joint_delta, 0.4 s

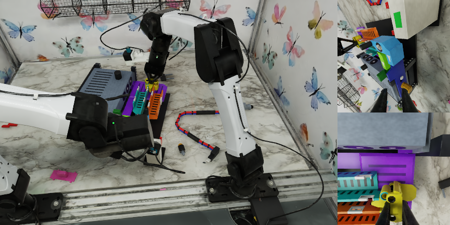R joints 26 125 112 -67 -10 -49, 406 -71 120, 8 24 -97, 97 -25 2, 18. L joints -88 88 64 -58 -46 28, 130 24 165, 72 -7 -69, -62 38 -69, 22. Camera -307 -70 685, 69 -6 -72, -10 -100 -1

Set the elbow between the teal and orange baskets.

R505479468502502515482 L500500500500500500499
